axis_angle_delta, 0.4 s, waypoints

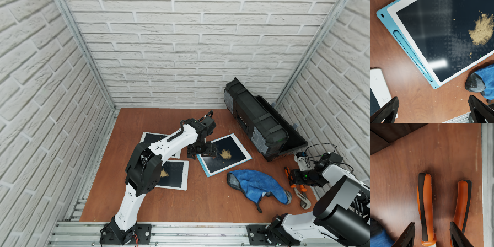R 228 -486 39, 29 -6 -96, -10 -99 3, 46. L 311 -32 93, -4 -26 -96, -7 -96 27, 91. Camera -53 65 800, 64 0 -77, 1 -100 1

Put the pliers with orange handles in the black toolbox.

right position: -0.5 1.0 -1.9; rotation: 0.77 0.62 -0.16 3.1
left position: 0.0 0.0 0.0; gripper: 9.2
